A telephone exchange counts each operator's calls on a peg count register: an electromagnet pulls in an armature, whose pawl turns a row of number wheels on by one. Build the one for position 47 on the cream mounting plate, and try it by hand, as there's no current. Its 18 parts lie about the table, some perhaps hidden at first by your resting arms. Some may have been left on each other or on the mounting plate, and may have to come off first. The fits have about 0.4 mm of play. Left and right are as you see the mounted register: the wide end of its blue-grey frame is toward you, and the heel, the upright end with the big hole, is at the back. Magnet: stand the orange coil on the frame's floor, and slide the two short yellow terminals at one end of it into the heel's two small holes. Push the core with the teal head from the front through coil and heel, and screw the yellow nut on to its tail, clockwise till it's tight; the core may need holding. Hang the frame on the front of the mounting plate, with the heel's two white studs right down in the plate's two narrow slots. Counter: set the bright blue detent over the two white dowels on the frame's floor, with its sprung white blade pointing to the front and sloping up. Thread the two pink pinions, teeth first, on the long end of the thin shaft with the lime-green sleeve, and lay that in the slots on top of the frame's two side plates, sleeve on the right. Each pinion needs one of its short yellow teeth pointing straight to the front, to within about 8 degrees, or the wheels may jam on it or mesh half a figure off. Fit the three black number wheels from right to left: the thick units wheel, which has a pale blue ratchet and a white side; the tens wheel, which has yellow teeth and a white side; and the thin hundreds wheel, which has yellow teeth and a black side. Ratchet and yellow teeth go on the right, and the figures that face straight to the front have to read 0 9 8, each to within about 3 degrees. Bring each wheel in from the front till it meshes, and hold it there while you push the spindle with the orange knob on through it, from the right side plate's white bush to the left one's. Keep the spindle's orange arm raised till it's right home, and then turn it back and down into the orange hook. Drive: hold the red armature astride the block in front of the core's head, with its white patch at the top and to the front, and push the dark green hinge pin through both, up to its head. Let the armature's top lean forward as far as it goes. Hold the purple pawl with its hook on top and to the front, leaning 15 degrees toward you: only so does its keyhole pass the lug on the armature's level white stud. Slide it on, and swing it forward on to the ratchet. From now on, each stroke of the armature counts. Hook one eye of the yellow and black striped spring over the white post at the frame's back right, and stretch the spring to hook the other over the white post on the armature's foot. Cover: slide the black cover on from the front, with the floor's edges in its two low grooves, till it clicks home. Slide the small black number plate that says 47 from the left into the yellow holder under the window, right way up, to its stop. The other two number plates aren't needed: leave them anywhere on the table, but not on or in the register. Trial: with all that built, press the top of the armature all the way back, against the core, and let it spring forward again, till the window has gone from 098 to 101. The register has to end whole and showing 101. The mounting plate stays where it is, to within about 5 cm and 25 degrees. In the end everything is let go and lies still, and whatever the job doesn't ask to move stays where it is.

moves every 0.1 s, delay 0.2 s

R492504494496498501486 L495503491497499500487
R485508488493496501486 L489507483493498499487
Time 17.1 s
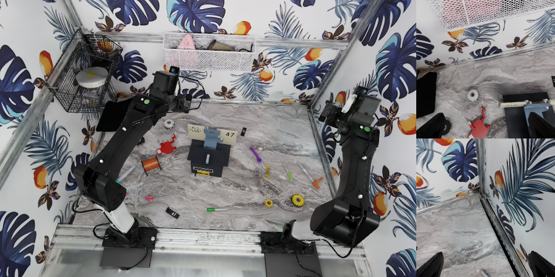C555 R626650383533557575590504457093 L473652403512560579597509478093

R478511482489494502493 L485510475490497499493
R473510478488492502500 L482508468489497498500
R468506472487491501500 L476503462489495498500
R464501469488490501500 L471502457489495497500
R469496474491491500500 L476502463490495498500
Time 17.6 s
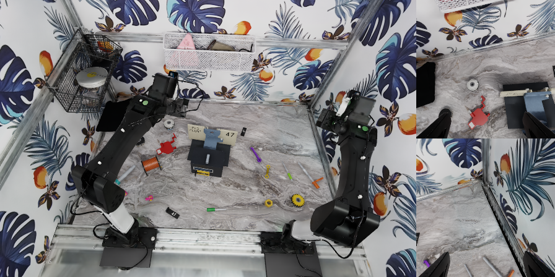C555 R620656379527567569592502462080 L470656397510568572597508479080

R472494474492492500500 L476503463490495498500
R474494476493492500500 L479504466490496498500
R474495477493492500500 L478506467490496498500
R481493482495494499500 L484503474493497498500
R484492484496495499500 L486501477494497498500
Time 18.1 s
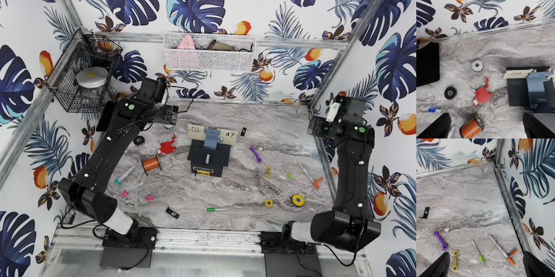C555 R609658372518576562596500471080 L461656385507576565598505483080

R485491486497495499500 L488501480495497498500
R485491486498495499500 L487501481495497498500
R487490487499496499500 L487500482496497499500
R489490488499496498500 L489499483497497499500
R490490490499497498500 L490500484497497499500
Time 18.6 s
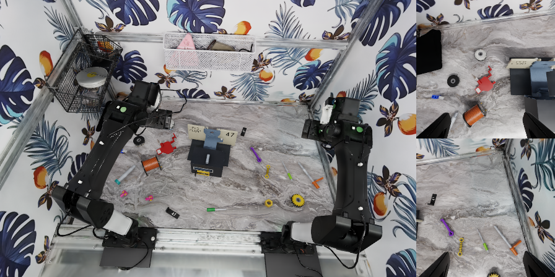C555 R603659369514580559597500477080 L456657380506579561599504486080

R491490490499497498500 L490500485497497498500
R493490491 L491499487497498498500
R495490493 L493498490499498499500
R497489495502499499500 L495497493
R499489496503499499500 L496497494
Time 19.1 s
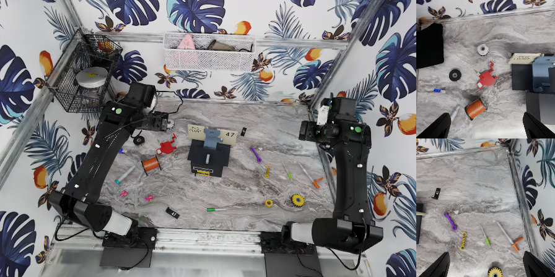C555 R600658367512581557598500480080 L454657377505581559599503487080

R499489496503499499500 L497497494
R499489496503499499500 L497497494
R499489496503499499500 L497497494
R499489496503499499500 L497497494
R500490497 L497497495
R500493498 L497498496
R500498499 L498500498
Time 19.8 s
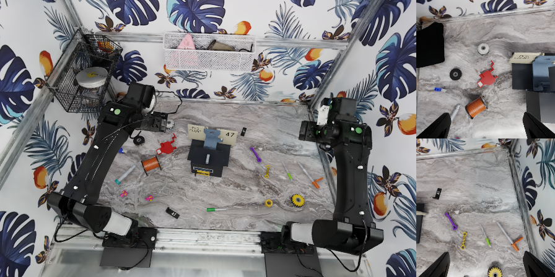C555 R600656366513580559598499480080 L454656376505580559599503488080

hold
R500502500
hold
hold
hold
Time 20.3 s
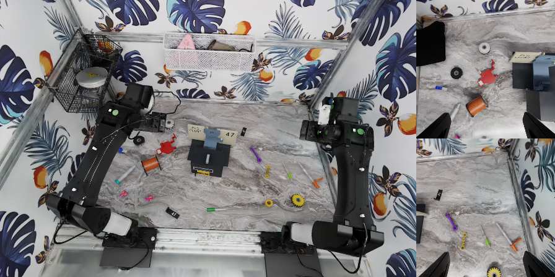C555 R599655366513579560598499481080 L453656375505581559599502489080

R491505491494499501500 L493504488495499499500
R481510481489496501500 L487508474491498499500
R478511478488496502500 L485509469489498499500
R476511477488495502500 L484508467490499499500
R479509479489497502500 L485507470490499499500
R479506481491497501500 L486507473491499500500
R487504487494499501500 L492506481493501500500
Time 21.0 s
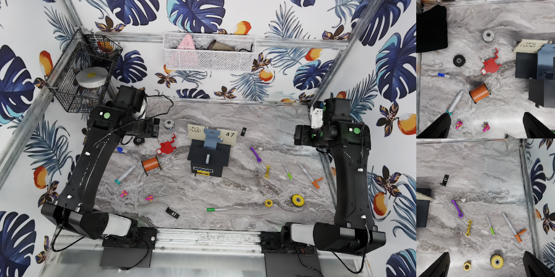C555 R591658360506586551599499489080 L446658366504586551600500493080

R489504489494499501500 L494505484494501500500
R491503490495499501500 L494505486495501500500
R489502491496499501500 L493504487496501501500
R490503492496499501500 L494503488496501501500
R490503493496499500500 L495502490497501501500
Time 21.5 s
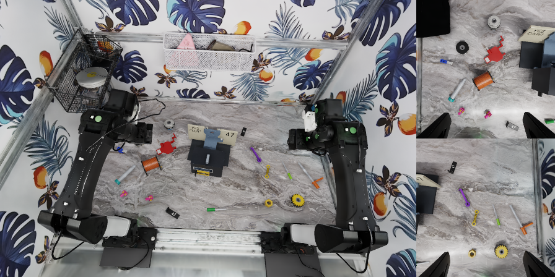C555 R585658356503589546600500494080 L442659361503589546600499496080

R491502494496499500500 L495502491497501500500
R492502494496500500500 L495502491497501500500
R495503496497501500500 L496502492497501500500
R497504498 L499502495
R499504501 L500501498499502501500
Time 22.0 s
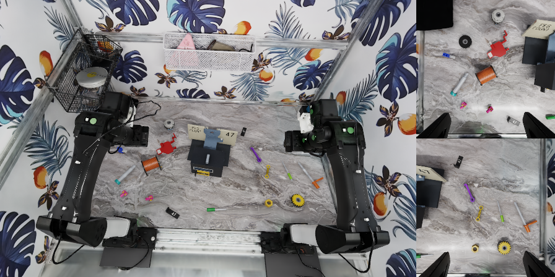C555 R582658354501590544600500498080 L440659358502590544600498498080

R499504501
R499503501
R499503501
R499504501
R500504501
R500504501
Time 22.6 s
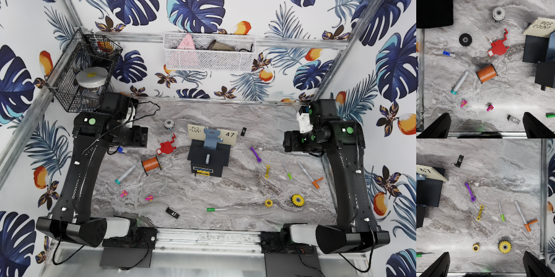C555 R582658354501590544600500498080 L439659357502590543600499498080

R500503500
hold
hold
hold
hold
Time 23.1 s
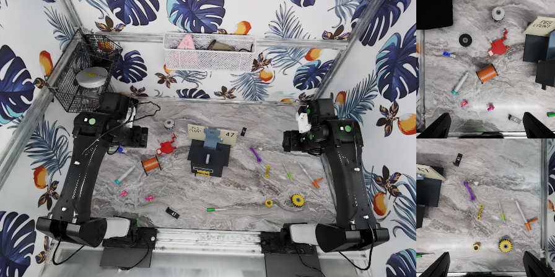C555 R581659354502591542600500496080 L439659357502590543600499497080

R487507503503504501460 L511508504505499499460
R474512507506509502460 L521516507510497499460
R471514508507512502465 L525516510512496498460
R471511509508513502485 L524512512514495498477
R472510508509512502492 L523511513514494497487
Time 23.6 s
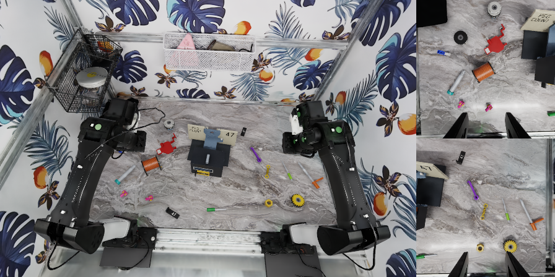C555 R573664355502591542600500495033 L445666355504590544600499493031

R469512506508510502500 L524516510513495497500
R468515505507509503500 L526516508512495497500
R467514506507509503500 L526516509513495497500
R467516506506509503500 L526515509513495497500
R465518507505508502500 L526516508513496496500
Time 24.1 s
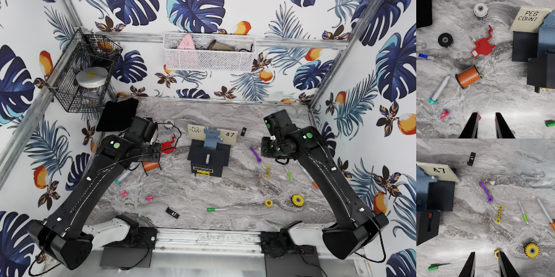C555 R559670355504588546599502489026 L456676353506585552600498491019

R465520507505508501500 L527515508513496495500
R466520506505508501500 L528514508513496495500
R466520506505508501500 L529514508512496495500
R466520505504508501500 L530514507512496495500
R467521505504507501500 L529515507512496495500
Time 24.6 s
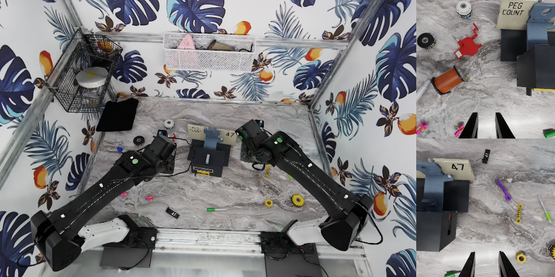C555 R543678355504587549599503485026 L467687351509581558599497488019

R466522504503506500500 L529518507511496495500
R466521503503504499500 L529519507511496495500
R467520503503503499500 L530517506511496495500
R478510504503503499500 L531519504511497496500
R490500506504503501500 L530519504510497496500
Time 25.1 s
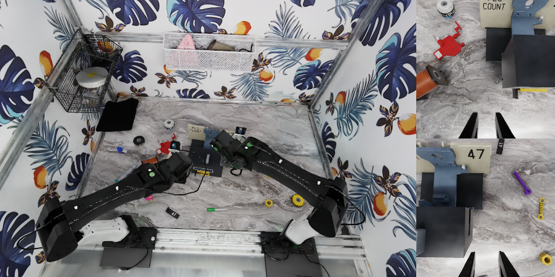C555 R528689354507588548599501483026 L478697348513576564599496484019

R498493507504502501500 L527517504509497496500
R501493506504501500500 L522514504508496496500
R501494505503501500500 L518510504508497496500
R501494505503501500500 L514509503507497497500
R501495504 L511508503505497498500
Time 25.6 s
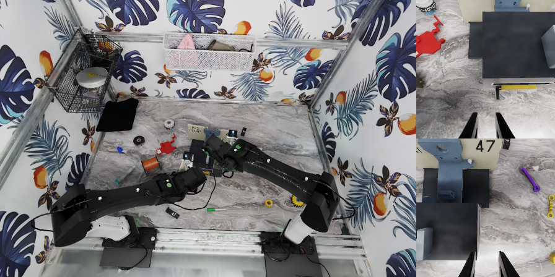C555 R525690355508587548598501482026 L488707346515572567598497481019

R501496503 L509506503505497499500
R501498502 L507505503504497499500
L506505503504497500500
L505506502504498500500
L504506502503498500500
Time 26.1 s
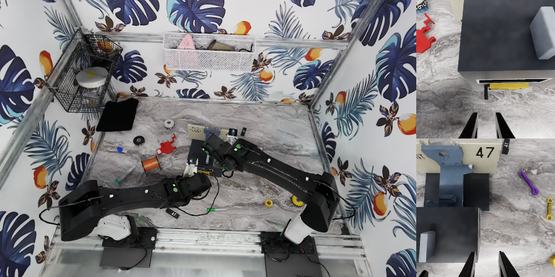C555 R525689356508586550598502482026 L492710345516571569598497481019

L501504502503498500500
L499503502502498501500
L499502502502498501500
L499501502502498501500
L499501502502498501500
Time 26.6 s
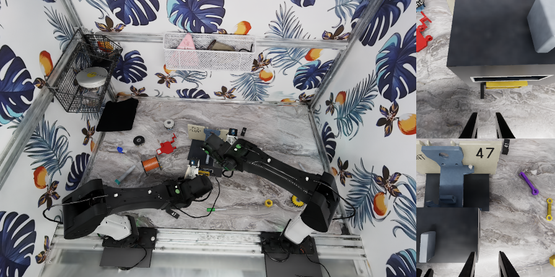C555 R525689356508586550598502482026 L492712345516570569598497480019

L499501502502498501500
L499501502502498501500
L499501502
hold
hold
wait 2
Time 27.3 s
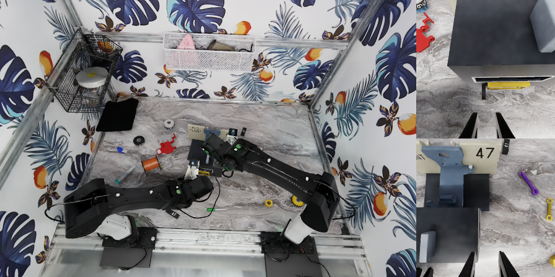C555 R525689356508586550598502482026 L492712345514569570598498482019

hold
hold
L500505505
L501508510
L501509513499501500500
L501506511
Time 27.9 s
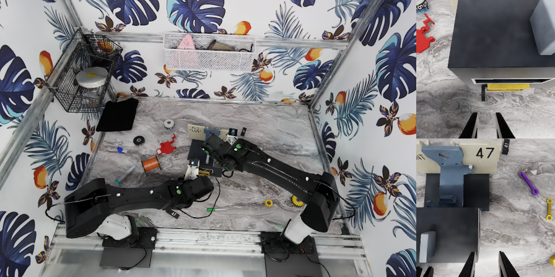C555 R525689356508586550598502482026 L493713346514569571598498482019

L502505509
L503506507498502499500
L501507506
L501507506
L501507506
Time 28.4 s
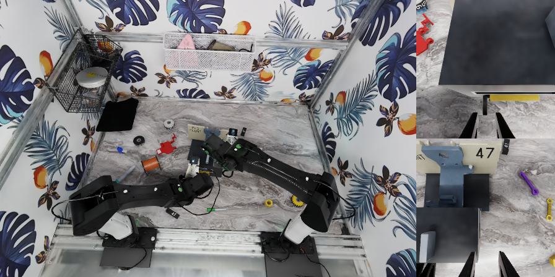C555 R525689356508586550598502482026 L492715349513569571599499483019

L501507506
L501506504
L501504502
L501502501
L501502501
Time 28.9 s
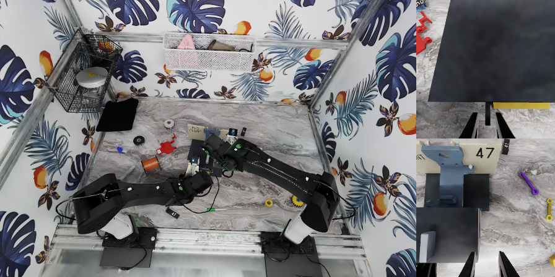C555 R525689356508586550598502482026 L492717351513569571599498483019

L501501501498502500495
L501502501498502501495
L501501501499501501492
L501501501499501500493
L501499501499500500495
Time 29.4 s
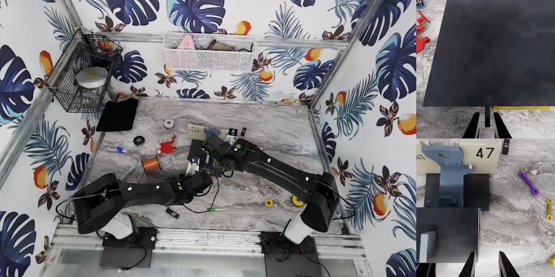C555 R525689356508586550598502482026 L492718351514570570598499482011

L501498501500500500495
L501498501
L501498501
L501498501
L501498501500500500505
hold
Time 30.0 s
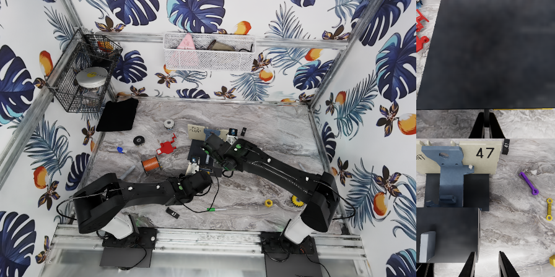C555 R525689356508586550598502482026 L492718351514570570598499482005

hold
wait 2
L498500501
L496500501
L494501501500501500500
L492500501
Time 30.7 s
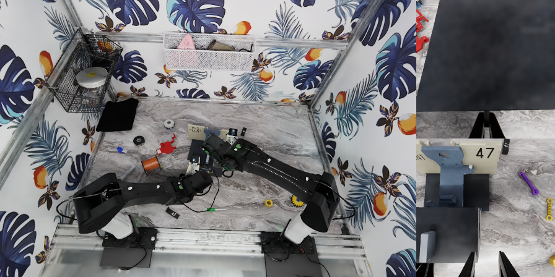C555 R525689356508586550598502482026 L492718351514571569598499481005

L486500501
L481501502
L476502503
L471502503501498502500
L466502504502497504500
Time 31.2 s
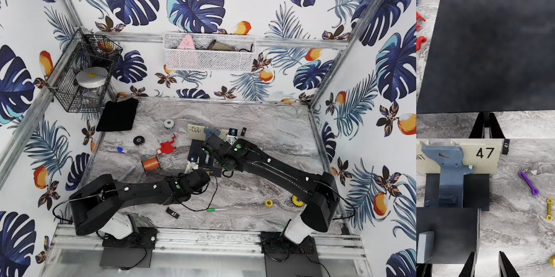C555 R525689356508586550598502482026 L492718351519571568597496477005

L462503504502495505500
L462503505502493506500
L462503505502491507500
L462503505503490507500
L460503506503489506500
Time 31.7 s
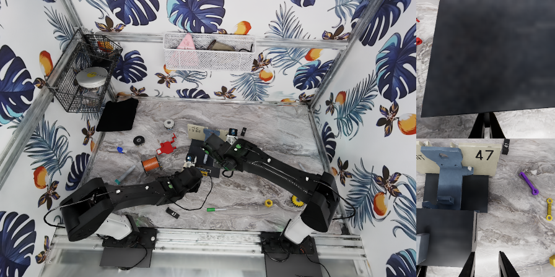C555 R525689356508586550598502482026 L489717351524572565596493472005

L458503506503489506500
L460503506503488506500
L463503506503487507500
L467503505503488506500
L469502505503488506500
